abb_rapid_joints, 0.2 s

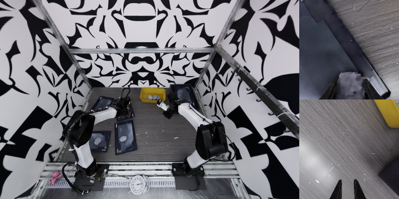R joints 14 95 71 -45 -8 -35, 357 -191 101, 28 22 -94, 76 -64 8, 20. L joints -26 111 68 -17 -5 -8, 418 127 20, 46 -12 -88, -27 -96 -1, 43. Camera -49 -55 801, 62 -1 -78, -1 -100 1
T_ROB_R: MoveAbsJ [14.2,95.2,70.5,-45.1,-8.1,-35.4], vmax, fine, tool0;
T_ROB_R: g_MoveTo 20.3;
T_ROB_L: MoveAbsJ [-25.5,111.4,68.5,-17.1,-5.2,-7.5], vmax, fine, tool0;
T_ROB_L: g_MoveTo 42.5;

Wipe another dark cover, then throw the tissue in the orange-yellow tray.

T_ROB_R: g_MoveTo 21.0;
T_ROB_L: MoveAbsJ [-28.2,107.7,68.9,-21.3,-6.0,-10.8], vmax, fine, tool0;
T_ROB_L: g_MoveTo 0.0;
